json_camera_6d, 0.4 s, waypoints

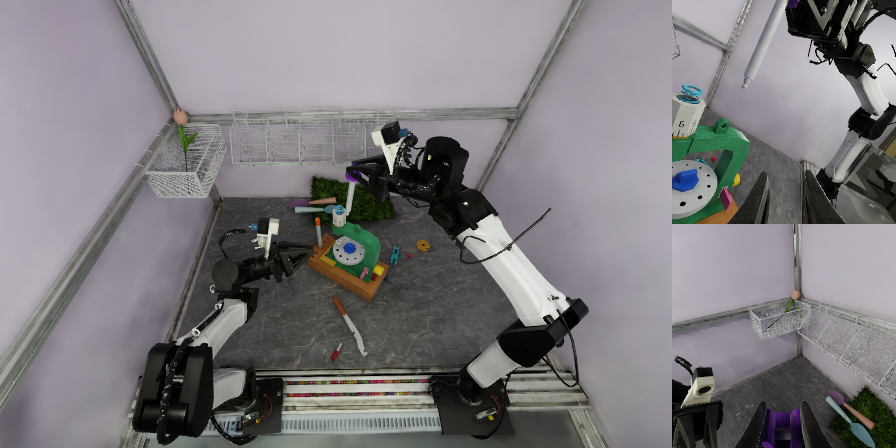R 42 -123 606, -88 -32 36, 48 -62 62, 22. L -69 66 675, 95 -31 1, 14 37 -92, 23. Camera 888, 0 -63 -78
{"right": {"position": [0.042, -0.123, 0.606], "rotation": [-0.025, -0.713, -0.701, 0.477, -0.624, 0.618], "gripper": 0.022}, "left": {"position": [-0.069, 0.066, 0.675], "rotation": [-0.284, -0.876, -0.390, 0.135, 0.366, -0.921], "gripper": 0.023}}

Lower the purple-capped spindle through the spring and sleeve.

{"right": {"position": [0.017, -0.150, 0.631], "rotation": [-0.110, -0.689, -0.717, 0.532, -0.650, 0.543], "gripper": 0.000}, "left": {"position": [-0.069, 0.066, 0.675], "rotation": [-0.284, -0.877, -0.388, 0.136, 0.363, -0.922], "gripper": 0.023}}
